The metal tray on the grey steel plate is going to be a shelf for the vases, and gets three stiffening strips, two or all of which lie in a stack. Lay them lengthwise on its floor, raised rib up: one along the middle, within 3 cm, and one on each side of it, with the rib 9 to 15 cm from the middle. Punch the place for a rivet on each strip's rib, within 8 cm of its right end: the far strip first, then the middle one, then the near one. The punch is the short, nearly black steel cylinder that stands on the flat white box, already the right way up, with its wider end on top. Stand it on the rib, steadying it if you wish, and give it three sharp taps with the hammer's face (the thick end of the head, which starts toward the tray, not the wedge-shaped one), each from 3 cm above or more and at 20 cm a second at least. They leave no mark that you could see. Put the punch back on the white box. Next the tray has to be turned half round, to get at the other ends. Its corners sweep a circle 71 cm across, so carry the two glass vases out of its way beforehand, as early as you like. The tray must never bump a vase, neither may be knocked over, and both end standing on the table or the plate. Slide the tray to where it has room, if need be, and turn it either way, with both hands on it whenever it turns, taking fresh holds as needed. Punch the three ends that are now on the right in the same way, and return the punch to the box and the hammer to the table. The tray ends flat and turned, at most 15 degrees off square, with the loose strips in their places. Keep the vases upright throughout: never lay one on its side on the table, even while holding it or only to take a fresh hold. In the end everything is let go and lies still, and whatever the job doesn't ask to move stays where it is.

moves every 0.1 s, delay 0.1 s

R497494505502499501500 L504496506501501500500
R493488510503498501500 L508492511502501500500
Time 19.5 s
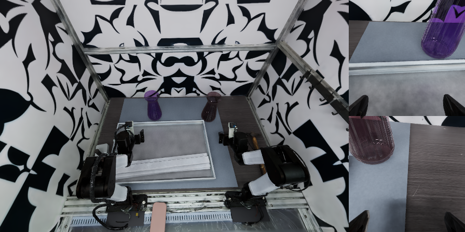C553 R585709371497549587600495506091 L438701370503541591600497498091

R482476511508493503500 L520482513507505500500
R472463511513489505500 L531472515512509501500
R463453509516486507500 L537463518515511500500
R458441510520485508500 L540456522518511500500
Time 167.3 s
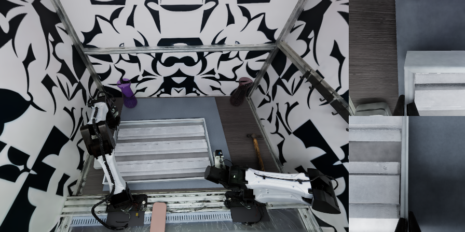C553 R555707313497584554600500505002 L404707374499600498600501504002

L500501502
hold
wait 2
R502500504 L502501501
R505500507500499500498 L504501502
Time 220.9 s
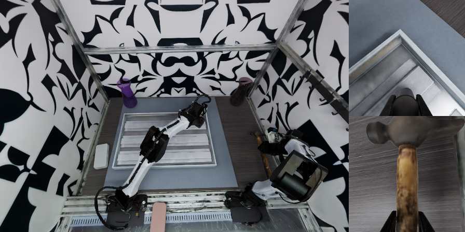C553 R629705342490591540598516489026 L543707393540577549576502436023

R499494505504499501490
R497499503
R497500502
R498500502
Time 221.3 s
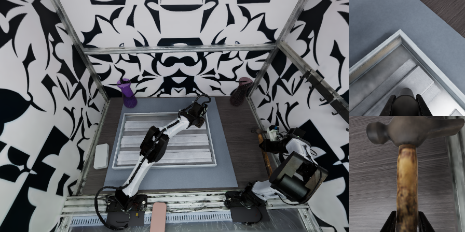C553 R629702344491590543598515490026 L543707393540577549576502436023

hold
hold
hold
hold
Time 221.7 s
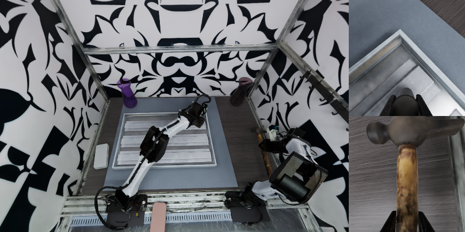C553 R629702344490589544598516490026 L543707393540577549576502436023

R496500503500496496490 L500499500500500500529
R492499506500493493490 L500499500500500500529
R481494515503484486490 L498492497500500500521
R472491523505476479490 L495486494
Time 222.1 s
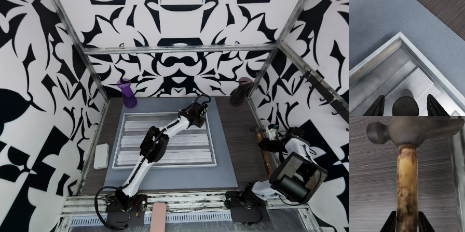C553 R628701345490589545599515492025 L543707394540577550576502436051

R467484528511472474490 L490470488
R468477532516471472490 L485461482
R471466536522472473490 L476473471496500503500
R473456540527473474490 L469490462495500504500
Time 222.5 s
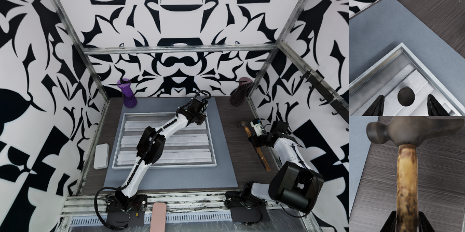C553 R612696354490584553596494527025 L541694392543573553577501436052

R475447544531473476490 L463512455494500505500
R473442546534473477490 L464521455495501504500
R472441548536473478490 L468519460497501502500
R469439551539472478490 L473512465
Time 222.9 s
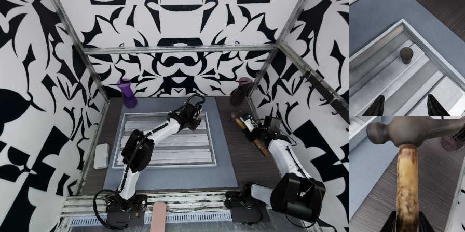C553 R601684364486571569581468550025 L529693377540577549577501436052

R469443551541473478490 L482505476
R469448551542473477490 L488504484
R471461548541475477490 L495506492
R472474544539477478490 L497511495
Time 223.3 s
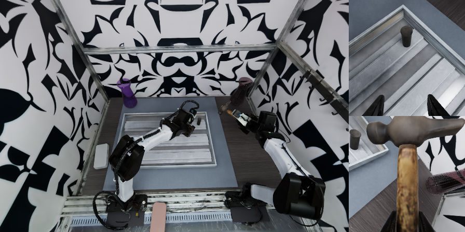C553 R590673375473551581557440557025 L522692370541576551577501436052

R474482540538478478490 L499512496498500503500
R474483539539479478490 L498513496497500503500
R473483538541478479490 L498513496497500503500
R472483537542477480490 L497512497497500503500
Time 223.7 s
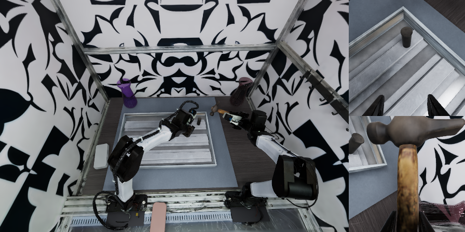C553 R581677385459538583531421552025 L522692369542575551577501436052

R469485535544475482490 L498512496497500503500
R467485534545474483490 L498511497497500502500
R468476533544475488490 L498510497497500502500
R471465531544477492490 L498510498497500502500
